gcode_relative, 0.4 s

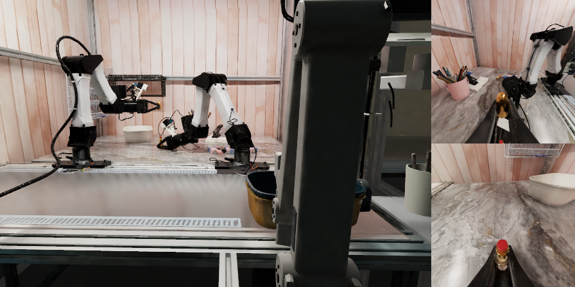R 317 78 19, 20 93 -30, 98 -21 0, 19. L 316 85 213, 17 -99 -1, -99 -17 3, 19. Camera -974 -237 278, 98 3 -19, 3 -100 0

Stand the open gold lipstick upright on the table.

T1 G91 G1 X0.1 Y0.2 Z7.4 A0.0 B-0.1 C0.0 S37.9
T2 G91 G1 X15.7 Y10.7 Z-6.8 A4.6 B1.0 C5.7 S0.0
